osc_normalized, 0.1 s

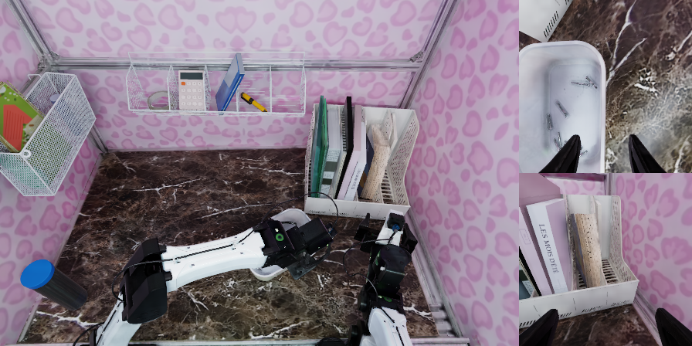R 285 -400 178, 92 -37 -11, -36 -93 3, 92. L 217 -168 128, 35 -29 -89, -85 -50 -17, 47. Camera -119 -63 885, 64 0 -77, -1 -100 -1

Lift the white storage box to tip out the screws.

[0.000, 0.000, 0.000, 0.000, 0.000, 0.000, -1.00, 0.001, -0.007, -0.002, 0.000, 0.000, 0.000, 0.00]
